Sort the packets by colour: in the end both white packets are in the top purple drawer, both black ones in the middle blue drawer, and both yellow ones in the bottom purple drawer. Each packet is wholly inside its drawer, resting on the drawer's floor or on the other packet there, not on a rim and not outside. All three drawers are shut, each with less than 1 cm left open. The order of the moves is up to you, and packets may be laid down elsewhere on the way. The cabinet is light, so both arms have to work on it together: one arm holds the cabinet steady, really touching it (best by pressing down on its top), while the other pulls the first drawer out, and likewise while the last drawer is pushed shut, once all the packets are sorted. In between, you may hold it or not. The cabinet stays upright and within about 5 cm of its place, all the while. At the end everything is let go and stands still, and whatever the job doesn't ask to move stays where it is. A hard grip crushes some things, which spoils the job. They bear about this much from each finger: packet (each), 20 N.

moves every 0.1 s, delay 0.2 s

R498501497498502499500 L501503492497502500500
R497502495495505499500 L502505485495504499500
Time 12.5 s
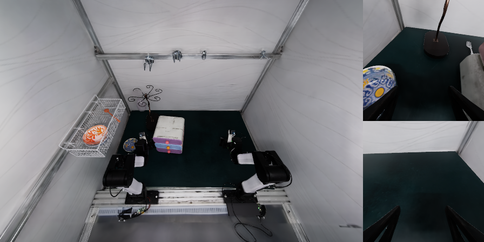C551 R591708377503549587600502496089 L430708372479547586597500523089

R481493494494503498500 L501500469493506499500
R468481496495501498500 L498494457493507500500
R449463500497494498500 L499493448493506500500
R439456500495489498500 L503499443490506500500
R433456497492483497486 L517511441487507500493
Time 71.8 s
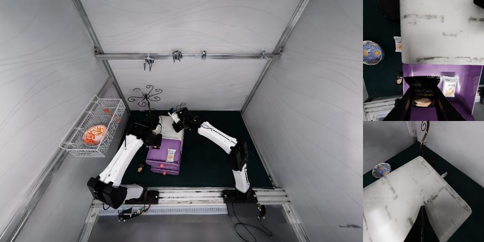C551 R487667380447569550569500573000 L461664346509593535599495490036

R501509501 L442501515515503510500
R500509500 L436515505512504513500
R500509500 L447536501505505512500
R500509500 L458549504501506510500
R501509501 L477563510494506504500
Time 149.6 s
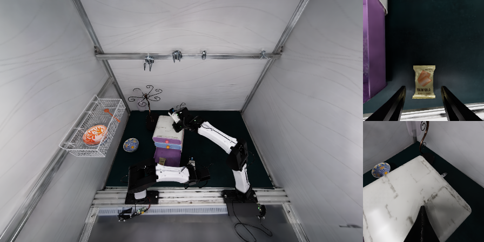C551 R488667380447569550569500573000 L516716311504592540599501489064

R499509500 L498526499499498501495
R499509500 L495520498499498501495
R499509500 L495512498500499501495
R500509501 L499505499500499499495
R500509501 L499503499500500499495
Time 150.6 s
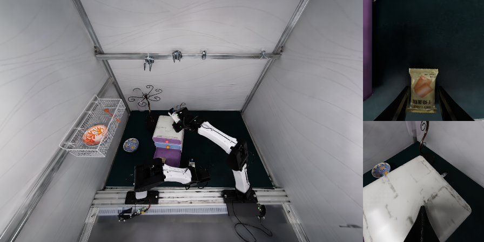C551 R488667380447569550569500573000 L517723311502592540600502491049

R499509501 L500500499500500500495
R499509501 L500500500500500500495
R499509501 L500500500500500500495
R499509500 L499500500500500500495
R499509500 L499500500500500500495
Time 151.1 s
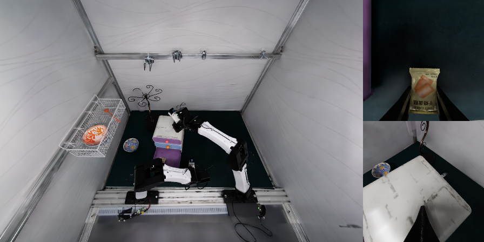C551 R488667380447569550569500573000 L517724311502592540600501491040

R499509501 L499500500500500500495
R500509501 L500499500500500500495
R499509501 L500499500500500500495
R499509500 L500499500500500500495
R499509500 L494492503501501504495
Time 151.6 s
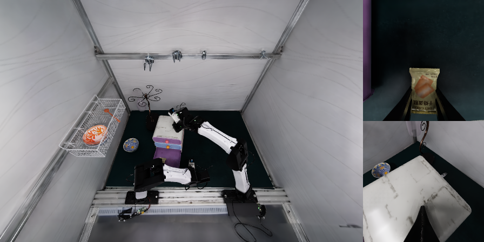C551 R488667380447569550569500573000 L517724311502592540600501491036

R499509500 L488485506503502508507
R500509501 L484469520509502510500
R499509501 L483454533515503512500
R499509500 L478435542524505509500
R499509500 L471424544531506508500
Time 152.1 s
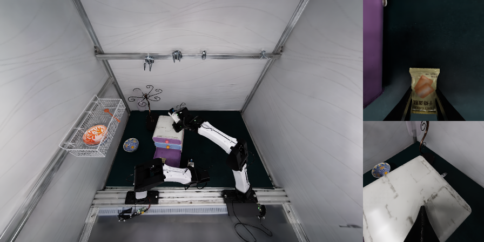C551 R488667380447569550569500573000 L513720314495589545599510491036

R500509501 L465429528522507504500
R500509501 L462441513511507502500
R499509500 L464467507499507499500
R499509500 L469488506491507496500
R499509500 L469519510481507494500
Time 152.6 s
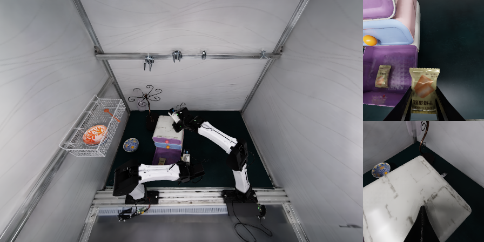C551 R488667380447569550569500573000 L502696324499577564599510488036

R499509500 L473540513474507492500
R499509500 L480550514477506491500
R500509501 L491549513483507489500
R500509501 L503540509493507490500
R499509500 L509533508499506492500
